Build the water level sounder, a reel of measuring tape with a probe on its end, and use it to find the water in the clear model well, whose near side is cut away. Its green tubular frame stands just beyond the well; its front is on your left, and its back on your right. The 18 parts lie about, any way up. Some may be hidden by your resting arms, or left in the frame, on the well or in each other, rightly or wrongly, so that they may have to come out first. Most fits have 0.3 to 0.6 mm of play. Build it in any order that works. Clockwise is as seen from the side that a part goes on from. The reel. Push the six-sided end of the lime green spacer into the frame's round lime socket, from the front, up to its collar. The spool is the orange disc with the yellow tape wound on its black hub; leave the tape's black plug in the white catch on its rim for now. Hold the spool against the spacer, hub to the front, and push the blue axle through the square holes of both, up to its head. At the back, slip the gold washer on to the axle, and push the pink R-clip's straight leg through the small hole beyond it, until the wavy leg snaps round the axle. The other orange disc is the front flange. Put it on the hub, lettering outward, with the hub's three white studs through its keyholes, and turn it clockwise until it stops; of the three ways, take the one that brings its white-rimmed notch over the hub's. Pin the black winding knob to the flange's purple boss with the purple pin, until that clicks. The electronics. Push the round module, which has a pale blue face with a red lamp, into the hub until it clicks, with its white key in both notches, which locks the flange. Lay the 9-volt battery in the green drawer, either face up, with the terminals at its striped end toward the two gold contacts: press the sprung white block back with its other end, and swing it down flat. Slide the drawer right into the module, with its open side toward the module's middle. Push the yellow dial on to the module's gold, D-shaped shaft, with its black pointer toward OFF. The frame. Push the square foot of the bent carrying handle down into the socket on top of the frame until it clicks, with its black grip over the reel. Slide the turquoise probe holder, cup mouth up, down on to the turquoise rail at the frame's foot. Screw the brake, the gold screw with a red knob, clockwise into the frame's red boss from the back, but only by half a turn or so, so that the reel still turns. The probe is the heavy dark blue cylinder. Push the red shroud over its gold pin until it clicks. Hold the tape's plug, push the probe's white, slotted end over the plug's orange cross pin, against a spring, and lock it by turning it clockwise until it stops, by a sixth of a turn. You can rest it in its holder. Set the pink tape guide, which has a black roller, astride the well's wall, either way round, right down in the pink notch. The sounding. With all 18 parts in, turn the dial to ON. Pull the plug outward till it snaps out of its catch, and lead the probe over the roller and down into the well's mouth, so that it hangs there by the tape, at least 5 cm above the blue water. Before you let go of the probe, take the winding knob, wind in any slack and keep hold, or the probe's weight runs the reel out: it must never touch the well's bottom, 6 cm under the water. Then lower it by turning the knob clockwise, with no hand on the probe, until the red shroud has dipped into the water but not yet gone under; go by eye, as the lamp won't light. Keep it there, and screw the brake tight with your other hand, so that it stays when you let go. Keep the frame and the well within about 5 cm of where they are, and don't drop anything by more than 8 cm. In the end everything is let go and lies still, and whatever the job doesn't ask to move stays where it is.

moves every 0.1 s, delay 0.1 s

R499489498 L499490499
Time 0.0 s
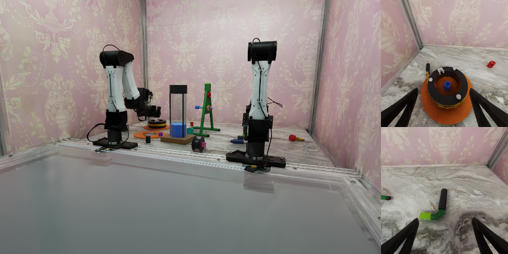C511 R587552532527542587595504469094 L442545589518532593598502481094

R499478497 L499479497
R497454494500500500500 L498456494
R496434492500500500500 L498437492500500500500
R489426484490500503500 L497431480490502503500
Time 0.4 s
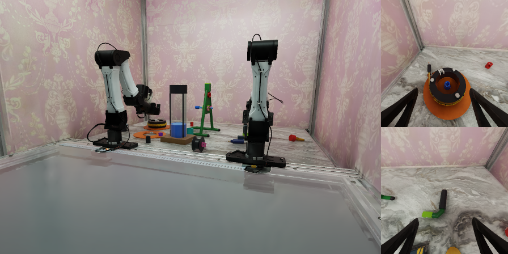C511 R586545530527541587595504469094 L441538587518531593598502481094

R481433474479501507500 L496440467477504507500
R473448463467501510500 L494456452464506511500
R471464452458503513500 L493474441454507514500
R471472444453504514500 L492485432447508516500
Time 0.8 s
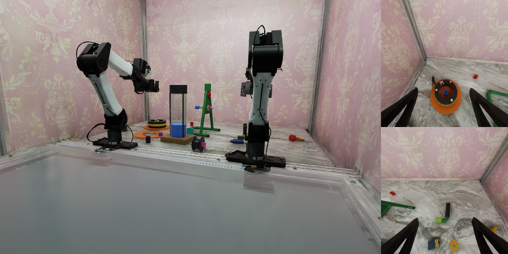C511 R579511528523550584596504472094 L441505581519540589598502478094

R471469438453505513500 L491482425445509516500
R473469438455505512500 L492480425448509515500
R476473438458505511500 L491482425450509514500
R483486443464505508500 L491494432458508513500
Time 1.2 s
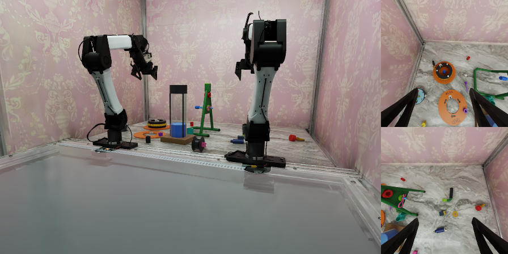C511 R571494520516574565595505471094 L440491570519569570596502472094

R487494449469505506500 L490505440464506511500
R493503459477504504500 L492513454474505508500
R498505470485504502500 L494511468482503506500
R500506479491503501500 L496509479489502504500
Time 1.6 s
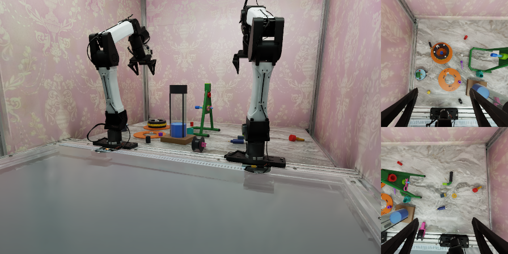C511 R567489510512588545595503468094 L438488558515587547594501467094

R501503486495503500500 L498505487493502502500
R501500490497502500500 L499503492496502501500
R501500492498502500500 L500502494497502501500
R501499494 L500501496
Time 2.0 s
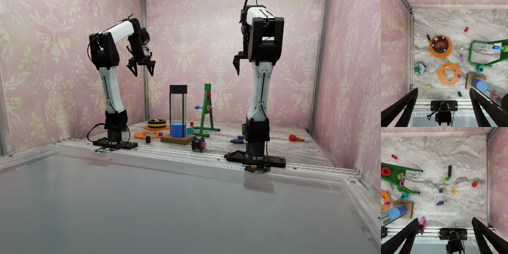C511 R567491507512591540594502466094 L438490554514590541594501466094

R501498497 L500500498
R501497498
R500497499
R500497500
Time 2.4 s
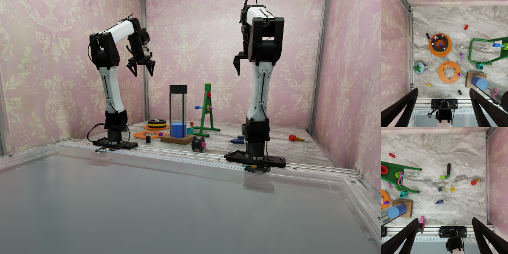C511 R567491506513591539594501465094 L437490554514591540594501465094

hold
hold
hold
hold
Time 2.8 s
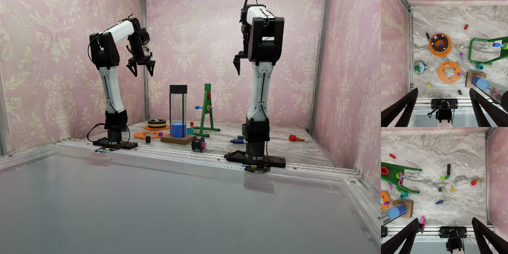C511 R567491506513591539594502465094 L437490553514591540594501465094

L502510493497497500460
L504519486494493500460
L506537472488487500466
L506547464485481499486
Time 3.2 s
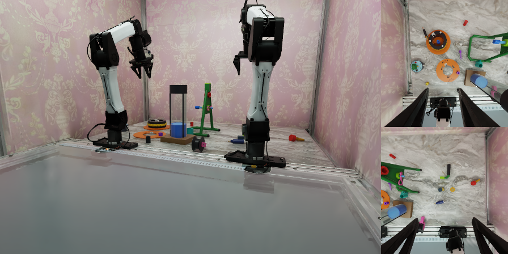C511 R567491506513591539594502465094 L440494551513593534594499465051

L505552459483477500492
L504553460483474500500
L505555461483472500500
L506556460483471500500
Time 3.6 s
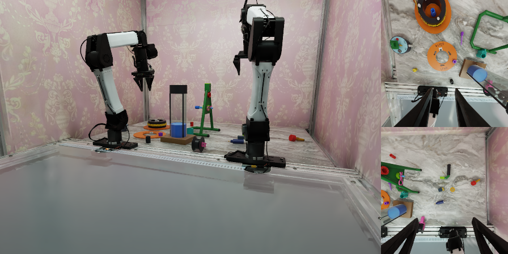C511 R567490506513591539594502465094 L442512536508598516598496480040

L508556459482471500500
L509555458481471499500
L510556457481471499500
L511556456480471499500
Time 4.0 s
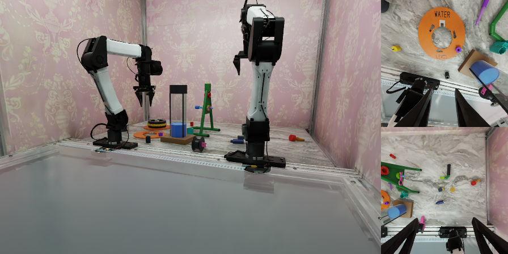C511 R567490506513591539594502465094 L445530523503600497600497503040

L512555457481473499500
L511553460482474499500
L510544471488481499500
L508536482494486499500
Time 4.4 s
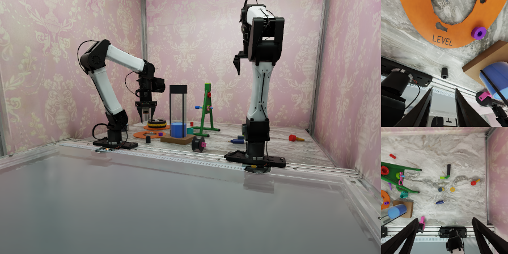C511 R567490506513591539594502465094 L447548510505598479597500523040

L506521492498491499500
L501513495498493500500
L498506496498495501500
L495505494497496502500
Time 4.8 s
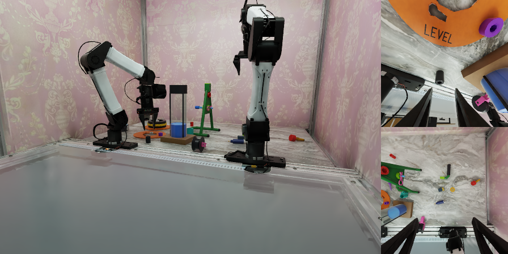C511 R567490506513591539594502465094 L450554509510597479595497530040

L492505492496496503500
L491505491496496504500
L492504493497497504500
L494501495498498502500
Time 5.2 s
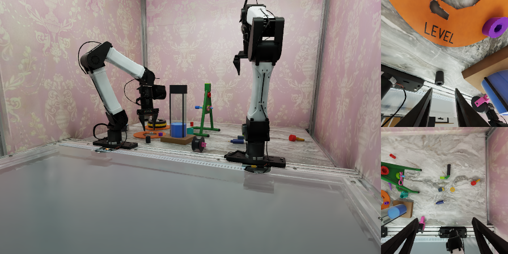C511 R567490506513591539594502465094 L450555508509597478595498532040

L496500496
L496500497
L498499498
L498499499
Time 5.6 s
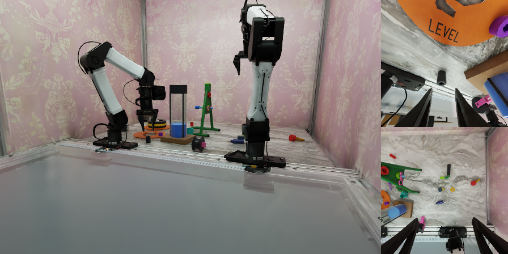C511 R567490506513591539594502465094 L449556507509597477594500533040

hold
hold
hold
hold
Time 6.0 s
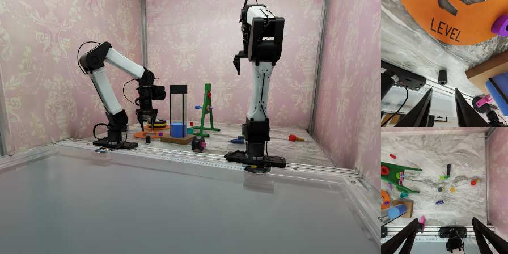C511 R567490506513591539594502465094 L449555507508597477594500533040

L501507498500503500500
L501513495501504500500
L501512497501504500500
L503513498502504499500
L506512501503504499500
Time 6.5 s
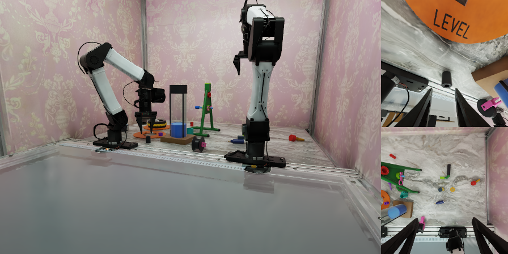C511 R567490506513591539594502465094 L447558504506597475595502531040

L505514500502504499500
L505510502502503499500
L504510503503502499500
L504510502503503499500
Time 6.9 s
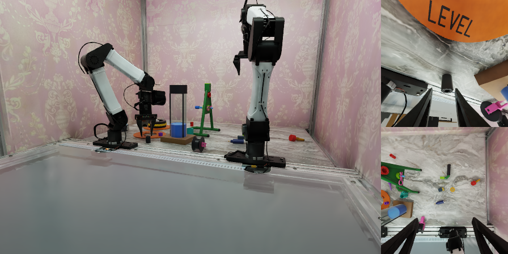C511 R567490506513591539594502465094 L448561503506597475596501528040

L504511501503503500500
L504511501503503500500
L504509502503502500500
L503507503
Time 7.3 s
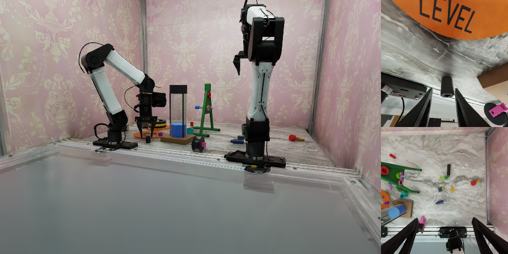C511 R567490506513591539594502465094 L448564502505597475597501524040

L503504505
L503503505
L502503504
L502503504
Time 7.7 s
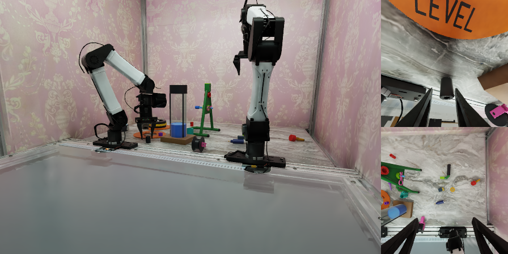C511 R567490506513591539594502465094 L448564502505597476597501524040

L502502503
L501502502
hold
hold
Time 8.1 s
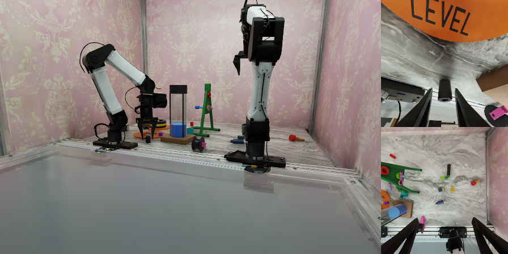C511 R567490506513591539594502465094 L449565503505597477597500524040

hold
hold
L500500500499500500460
L500500500499500500460
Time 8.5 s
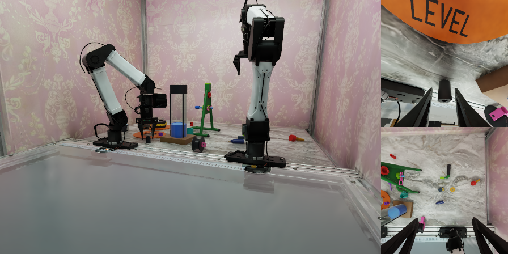C511 R567490506513591539594502465094 L449565503505597477597500524022

L500500500499500500479
L500499500500500499479
L500499500500500499479
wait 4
L500488500
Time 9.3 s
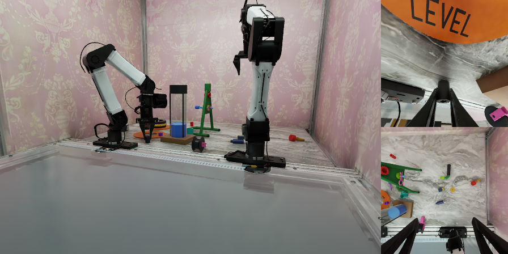C511 R567490506513591539594502465094 L449565503505597477597501524022

L500477500
L502466507500507500490
L505460514500513501490
L506470526499525502490
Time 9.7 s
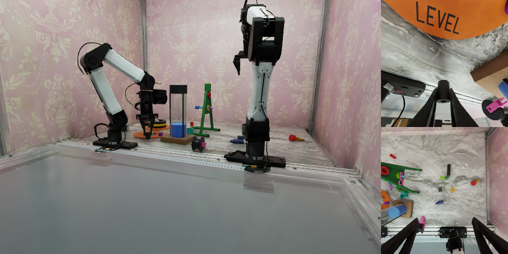C511 R567490506513591539594502465094 L450559504507597478598498522022

L506483533498536504490
L506492540498545504490
L509493545499550502490
L510492548500553500490
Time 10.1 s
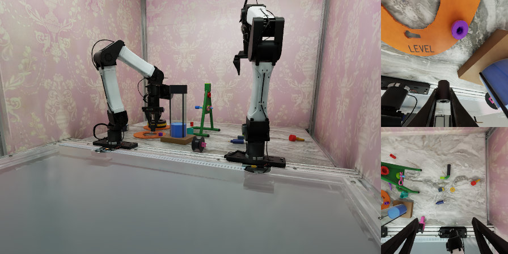C511 R567490506513591539594502465094 L455553517496597476599500486022

L510492549500554500490
L508499546499552501490
L507505543499550502490
L501514528499536503490
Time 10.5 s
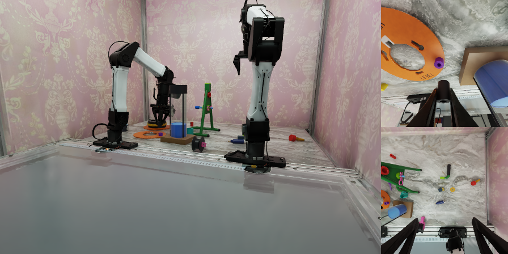C511 R567490506513591539594502465094 L461553532487597481581499441022

L498520515499522502490
L497515507500511501490
L498511505501506501490
L500506505501503501490
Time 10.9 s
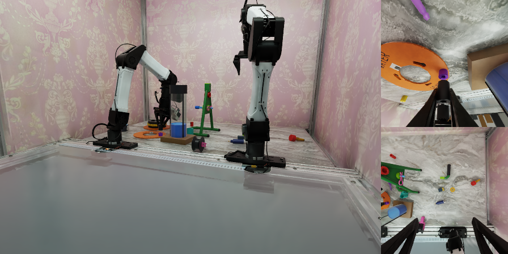C511 R567490506513591539594502465094 L460557535483597482570499428022

L500504505
L500504503
L499504503
L500503503
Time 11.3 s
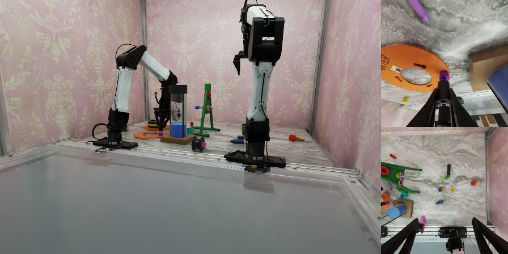C511 R567490506513591539594502465094 L460558535482597483568500427022

L500501502
hold
hold
hold
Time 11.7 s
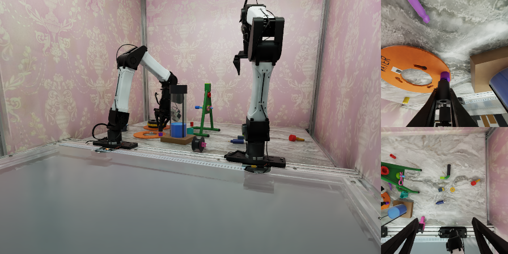C511 R567490506513591539594502465094 L460558536481597483568500427022

L501501499501500499490
L502504497502501499490
L502504496
L500503496
L501500497
L501499497
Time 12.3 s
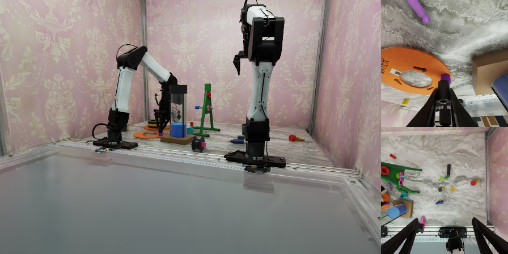C511 R567490506513591539594502465094 L460560536481597484568501427022

L501499497
L500498496
L501498497
L501498497
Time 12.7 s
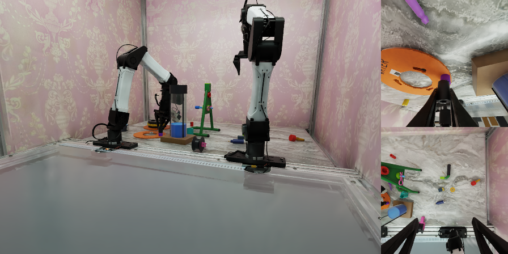C511 R567490506513591539594502465094 L460560535481597484567501426022

L501498498
L500498499
L501498500
hold
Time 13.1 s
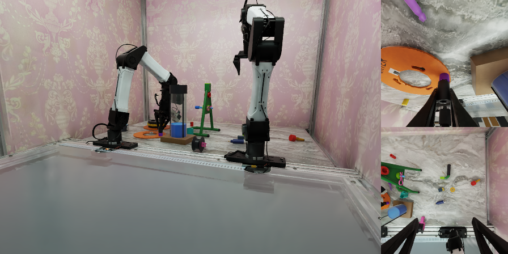C511 R567490506513591539594502465094 L460559535481597485567501426022

hold
hold
L501501500501500499490
L501502500
hold
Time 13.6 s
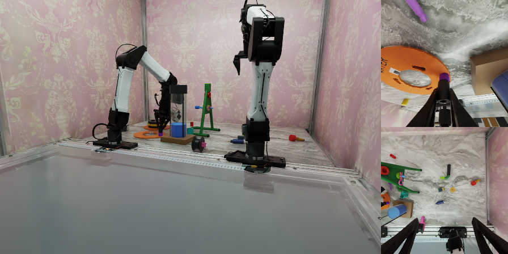C511 R567490506513591539594502465094 L460560535482597485568502426022

hold
hold
hold
hold
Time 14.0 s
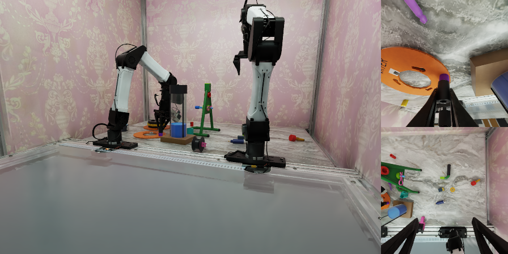C511 R567490506513591539594502465094 L460560535482597486568502426022

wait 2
L500500499500500500515
L500500499500500500515
L500500500500500500513
hold
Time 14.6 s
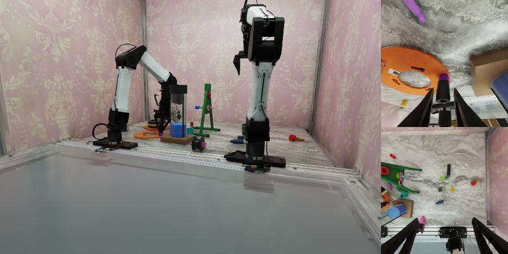C511 R567490506513591539594502465094 L460560535482597486567502426036

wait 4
L502490502
L503481503
L506469505
L506461505
L510467519499492501500
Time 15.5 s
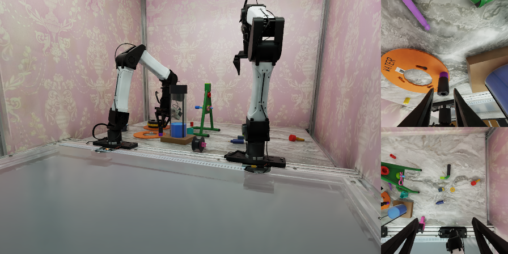C511 R567490506513591539594502465094 L463555537484598487567502426036

L513477531499484501500
L517493546497476502500
L517508553495470503500
L518514555495468502500
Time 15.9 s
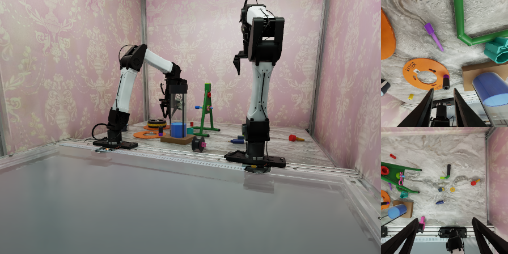C511 R567490506513591539594502465094 L469547549489599489578502437036

L521513555496467501500
L520514549496469500500
L518517544496470500500
L507524521494479502500
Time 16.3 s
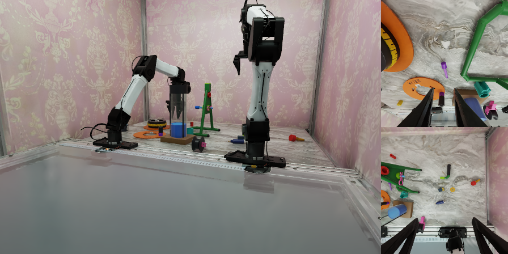C511 R567490506513591539594502465094 L478550570495599487593500464036

L500529503494487503500
L496523493494494503500
L498516495496497501500
L501508501
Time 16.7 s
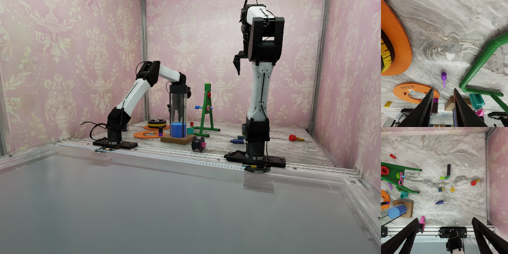C511 R567490506513591539594502465094 L478556573495598483597501477036

L501507501
L500507500
L499507500
L499507500
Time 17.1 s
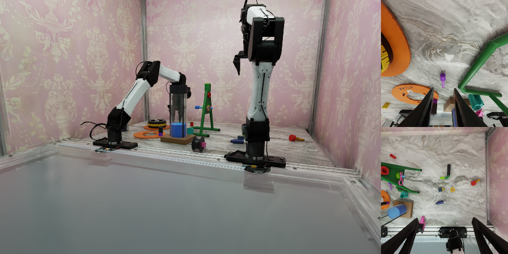C511 R567490506513591539594502465094 L479556573496598483597500477036

L498506499
L498506499
L498505500
L499503501
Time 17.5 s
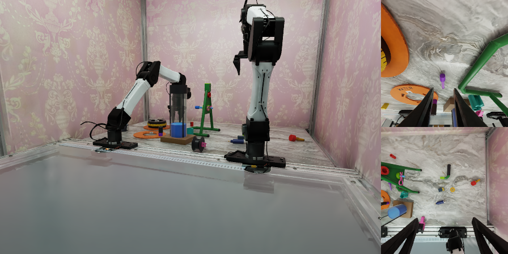C511 R567490506513591539594502465094 L479557573496598482597500477036

hold
hold
L501498501
L501498501
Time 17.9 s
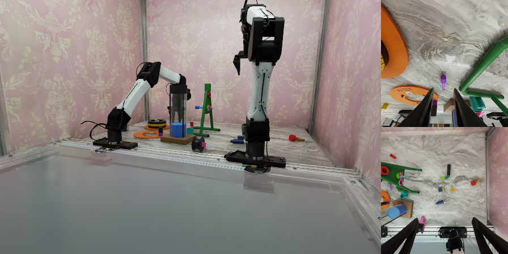C511 R567490506513591539594502465094 L478558573495598481597500478036

L501498501
L501498501
L501498501
L501498501
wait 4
L499506497501500501500
L498513495
L498513495
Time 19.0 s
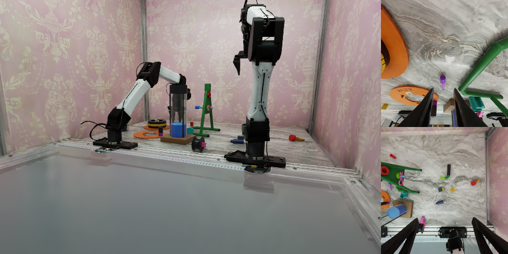C511 R567490506513591539594502465094 L478559573495598481598500478036

L499511497
L502507500504499498500
L501508498504499498500
L501503499504499498500
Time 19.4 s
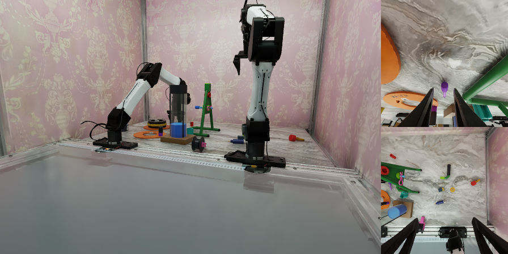C511 R567490506513591539594502465094 L477566570494597479598502479036

L503498501505500498500
L504495502506500497500
L502496500505500498500
L502498499504500498500
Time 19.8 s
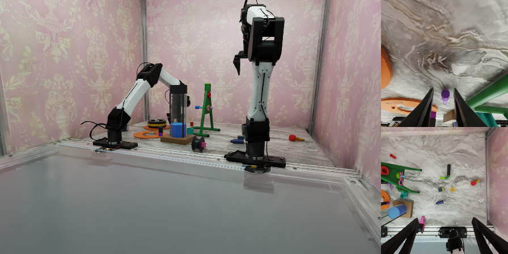C511 R567490506513591539594502465094 L477569571494598480598501480036

L502499499504501499500
L502499499503501499500
L502499499503501499500
L502498499
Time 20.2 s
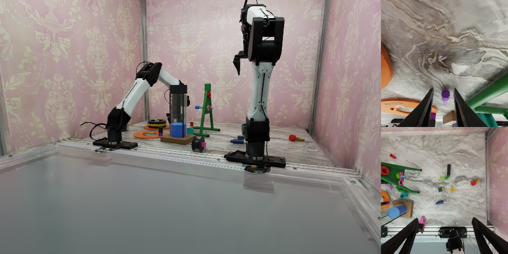C511 R567490506513591539594502465094 L477569571495598481598501480036

L502498499
L502499499
L502498499
L501498499
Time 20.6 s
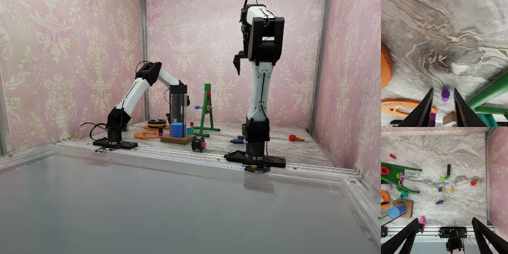C511 R567490506513591539594502465094 L477569570496598482598501480036

L501498499
hold
hold
hold
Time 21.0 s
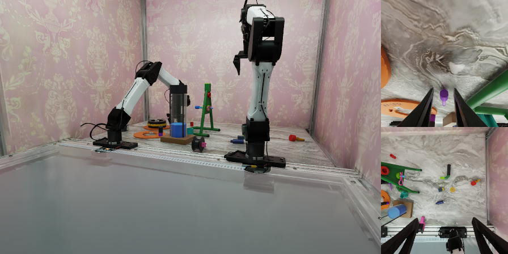C511 R567490506513591539594502465094 L477569570496599483598501480036

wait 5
L499499500500500500464
L499499500500500500464
L499499500500500500486
L500499500500500500488
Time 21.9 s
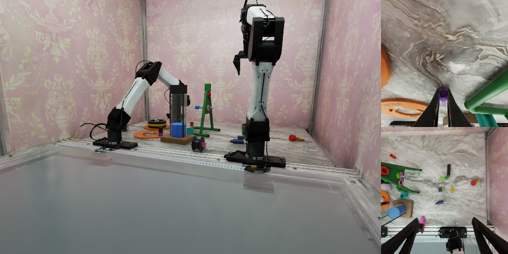C511 R567490506513591539594502465094 L477569570496599483598501480013

L500499500500500500488
L500499500500500500488
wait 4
L500490500
L500481500
L498465499501495500490
L497453499502489500490
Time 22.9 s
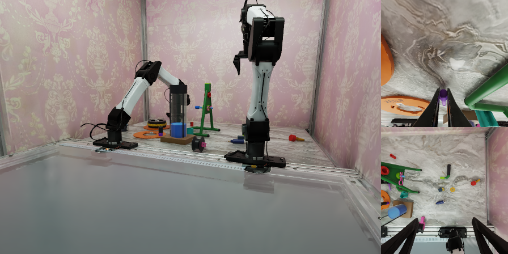C511 R567490506513591539594502465094 L477566570496598483598501480013

L492456494502475500490
L487464490502462500490
L485480486500453500490
L486491486499448500490
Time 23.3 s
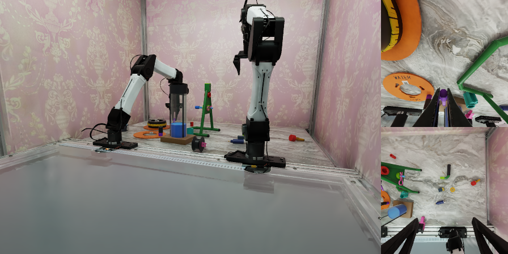C511 R567490506513591539594502465094 L474551567499599488600501507013

L491502493499445499490
L495507498500444497490
L497512503500443496490
L498514507500443495490
